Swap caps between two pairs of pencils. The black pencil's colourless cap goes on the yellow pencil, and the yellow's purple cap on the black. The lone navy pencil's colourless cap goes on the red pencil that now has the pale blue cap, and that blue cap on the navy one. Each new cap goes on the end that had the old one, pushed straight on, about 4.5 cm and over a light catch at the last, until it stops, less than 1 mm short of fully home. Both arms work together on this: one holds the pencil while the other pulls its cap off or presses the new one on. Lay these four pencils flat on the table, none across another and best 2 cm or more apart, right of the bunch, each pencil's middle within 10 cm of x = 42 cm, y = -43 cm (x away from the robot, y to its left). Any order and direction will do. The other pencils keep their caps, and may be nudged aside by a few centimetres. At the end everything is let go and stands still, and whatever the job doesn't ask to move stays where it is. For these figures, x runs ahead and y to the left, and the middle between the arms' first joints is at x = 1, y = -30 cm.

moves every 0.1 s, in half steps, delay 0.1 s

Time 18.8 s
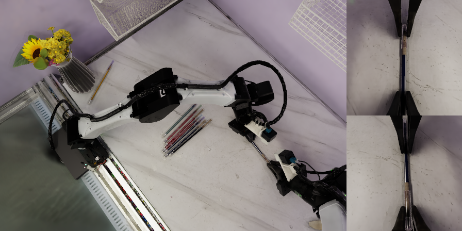C573 R584690268460570559583501555009 L570692289539571441417500444005

R544492445 L499498504
R543494473 L499498504
R535494498503494497492 L500498503
R528494507503494497492 L500498503
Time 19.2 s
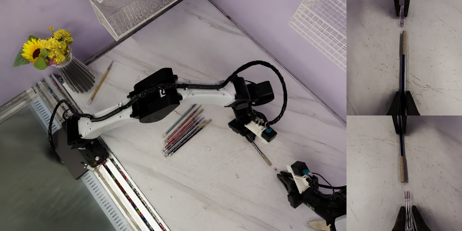C573 R591690260462572558585502553010 L570692289539571441417499444005

R521496509503494500492 L500498503
R519496508 L500498503
R521496509
R518498509
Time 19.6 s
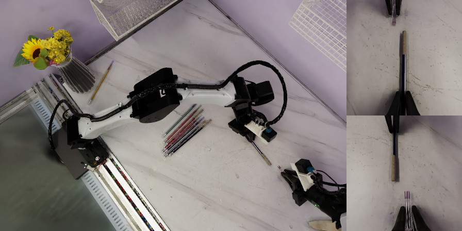C573 R594690262461572558584502554010 L570692289539571441417499444005

R518498509
R515498507
R512498504
R509498502
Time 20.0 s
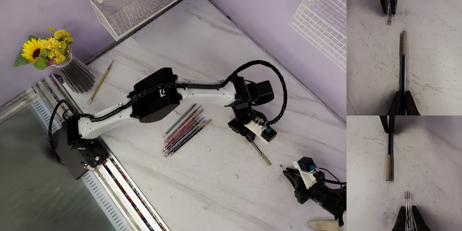C573 R596690263461572557584503554010 L569692289538571441417499444005

R509498502
R509498502
R506498502
R503498503
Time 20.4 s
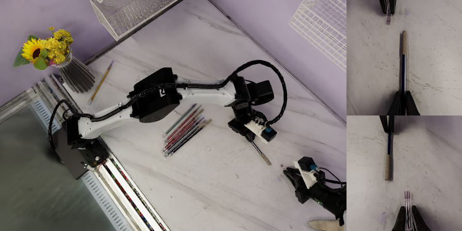C573 R596690263460572557583502555010 L569692289538571441417499444005

hold
hold
hold
hold
